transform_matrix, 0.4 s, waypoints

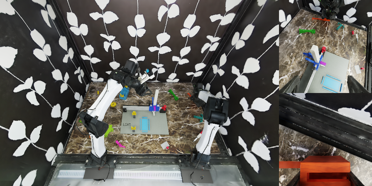R 463 -468 41, 25 -44 -86, -92 -39 -7, 60. L 346 6 347, 18 -74 -65, -93 -34 14, 73. Camera -124 59 883, 63 0 -77, 1 -100 1
right matrix: 0.306 -0.918 0.254 0.463 -0.811 -0.391 -0.436 -0.468 0.499 -0.073 -0.864 0.041; gripper: 0.060
left matrix: 0.320 -0.931 0.178 0.346 -0.577 -0.340 -0.743 0.006 0.752 0.135 -0.646 0.347; gripper: 0.073

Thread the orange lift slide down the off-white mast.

right matrix: 0.300 -0.920 0.251 0.464 -0.812 -0.384 -0.439 -0.468 0.500 -0.072 -0.863 0.041; gripper: 0.019
left matrix: 0.274 -0.957 -0.091 0.320 -0.488 -0.057 -0.871 0.014 0.828 0.283 -0.483 0.361; gripper: 0.074
